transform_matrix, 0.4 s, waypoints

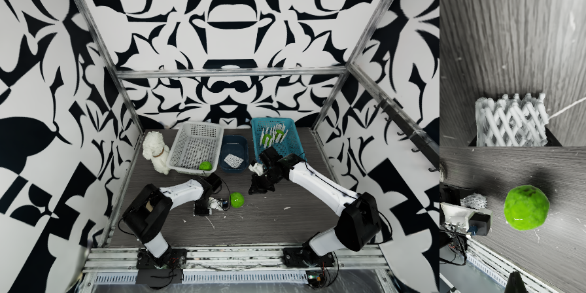R 227 -72 156, -8 54 -84, 11 -83 -54, 0. L 201 146 13, 0 6 -100, -100 1 0, 42. Camera -127 63 907, 63 0 -78, -1 -100 0
right matrix: 0.991 0.111 -0.078 0.227 0.136 -0.832 0.538 -0.072 -0.005 -0.543 -0.839 0.156; gripper: 0.000
left matrix: -0.006 -1.000 0.003 0.201 -0.998 0.006 0.061 0.146 -0.061 -0.003 -0.998 0.013; gripper: 0.042

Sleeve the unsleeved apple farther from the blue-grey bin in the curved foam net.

left matrix: -0.001 -1.000 0.000 0.202 -0.991 0.001 0.136 0.156 -0.136 0.000 -0.991 0.017
